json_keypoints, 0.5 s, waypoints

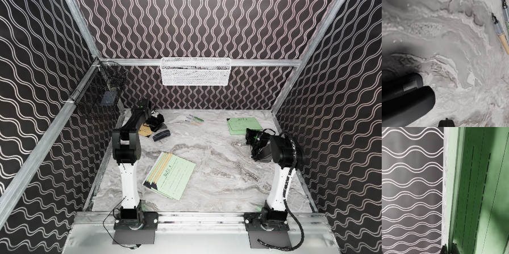R 524 -326 50, 97 5 -26, -25 -2 -97, 5. L 514 215 91, 26 -54 -80, 33 -72 60, 0. Camera -118 53 879, 63 0 -78, 0 -100 0
{"right": {"points": [408.0, -332.4, 81.1, 527.0, -326.1, 62.4, 520.8, -326.6, 38.5]}, "left": {"points": [482.4, 280.1, 186.3, 517.4, 207.7, 96.7, 510.7, 222.1, 84.6]}}

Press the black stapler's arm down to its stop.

{"right": {"points": [411.3, -332.4, 84.9, 527.7, -326.2, 52.1, 514.8, -327.0, 22.3]}, "left": {"points": [482.1, 280.1, 185.7, 517.0, 207.7, 96.1, 510.3, 222.1, 84.0]}}
